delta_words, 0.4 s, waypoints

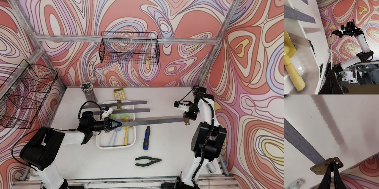R 311 776 480, -13 97 20, 41 -13 90, 8. L -113 754 400, 98 10 16, 13 -97 -20, 1. Camera 910, 2 76 64, 100 -3 0

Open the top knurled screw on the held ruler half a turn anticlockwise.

R right 2 up 3 tipaway 0 open 15 L left 2 down 1 away 1 tipaway 0 close 1
